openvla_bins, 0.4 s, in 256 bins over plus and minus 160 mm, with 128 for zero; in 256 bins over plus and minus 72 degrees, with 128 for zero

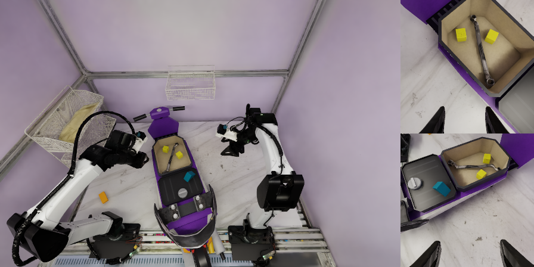R 107 61 747, -68 39 62, 12 -77 62, 68. L -269 115 765, 24 18 95, 91 29 -28, 41. Camera 869, -1 -65 -76

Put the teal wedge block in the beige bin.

63 174 139 132 112 75 149 106 165 63 141 142 132 116
